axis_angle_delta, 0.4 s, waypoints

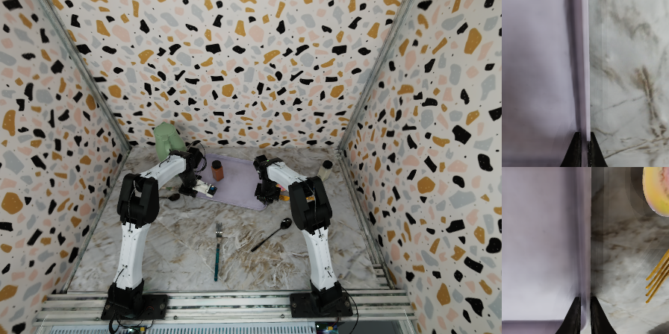R 395 -148 16, -2 0 -100, -26 -96 0, 9. L 436 180 17, -1 0 -100, -97 26 1, 8. Camera -123 -55 886, 64 -2 -77, -1 -100 2

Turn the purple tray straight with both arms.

right position: 0.1 0.1 0.1; rotation: 0.00 -1.00 -0.01 0.5; gripper: 0.3
left position: 0.0 0.0 0.3; rotation: -0.03 -1.00 -0.07 0.5; gripper: 0.3
